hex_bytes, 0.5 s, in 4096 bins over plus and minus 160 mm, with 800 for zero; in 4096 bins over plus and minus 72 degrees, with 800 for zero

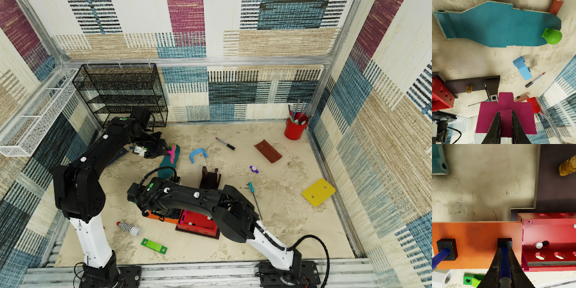R -177 804 329, 6 97 24, 98 -1 -22, 10. L -211 709 536, 49 85 18, 5 -24 97, 11. Camera 881, -1 77 63, 100 2 0

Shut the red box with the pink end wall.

800860805800800800FFF800800800800800800FFF
